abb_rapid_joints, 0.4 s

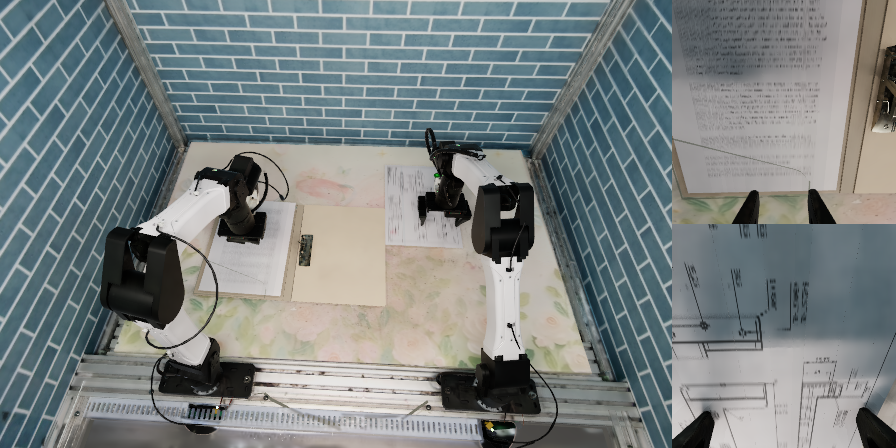R joints 7 139 115 -69 0 7, 449 -245 15, -6 -1 -100, 0 -100 1, 91. L joints -11 93 70 -60 -1 -10, 305 246 114, 13 0 -99, -2 -100 0, 32. Camera -181 3 906, 56 4 -82, 5 -100 -1
T_ROB_R: MoveAbsJ [7.5,139.2,114.8,-69.2,-0.1,7.3], vmax, fine, tool0;
T_ROB_R: g_MoveTo 90.9;
T_ROB_L: MoveAbsJ [-11.1,92.6,69.6,-59.9,-1.3,-10.2], vmax, fine, tool0;
T_ROB_L: g_MoveTo 31.5;

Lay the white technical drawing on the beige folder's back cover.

T_ROB_R: MoveAbsJ [7.6,140.0,110.7,-64.8,-0.3,7.5], vmax, fine, tool0;
T_ROB_R: g_MoveTo 91.6;
T_ROB_L: g_MoveTo 30.4;
